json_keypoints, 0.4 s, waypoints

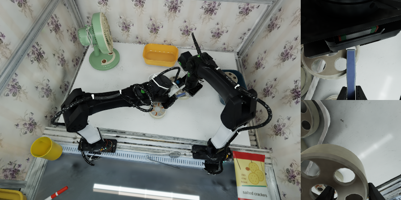R 273 -159 157, 3 -3 -100, -68 -73 0, 41. L 226 -89 180, 37 -66 -65, -87 -50 1, 10. Camera -196 8 894, 49 3 -87, 7 -100 0
{"right": {"points": [269.4, -155.6, 277.4, 294.2, -136.8, 157.5, 252.5, -181.9, 157.5]}, "left": {"points": [181.6, -9.6, 257.8, 213.5, -96.4, 179.9, 239.4, -81.5, 179.6]}}

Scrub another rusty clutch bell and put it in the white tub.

{"right": {"points": [268.2, -154.4, 273.8, 278.4, -152.3, 153.8, 264.7, -166.9, 154.1]}, "left": {"points": [181.3, -5.5, 260.1, 217.5, -88.6, 180.9, 234.8, -78.6, 180.8]}}
